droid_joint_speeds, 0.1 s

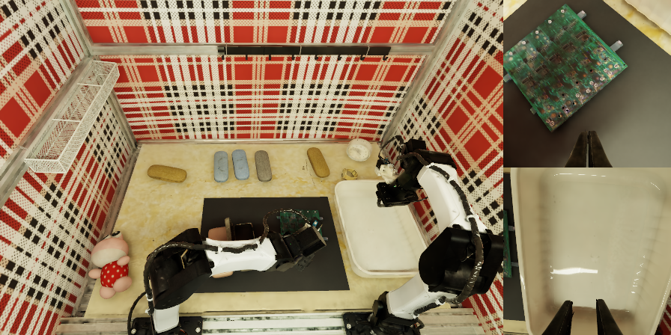R joints -12 92 86 -74 -2 -17, 314 -361 174, 16 2 -99, 9 -100 0, 20. L joints -68 105 68 -22 -18 -18, 210 -90 79, 45 -36 -81, -70 -71 -7, 3. Camera -128 80 895, 64 -3 -77, -2 -100 1

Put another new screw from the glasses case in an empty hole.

[0.00, 0.00, 0.00, 0.00, 0.00, 0.00, 0.78, 0.21, 0.32, 0.68, -0.86, 0.38, 0.48, 1.00]
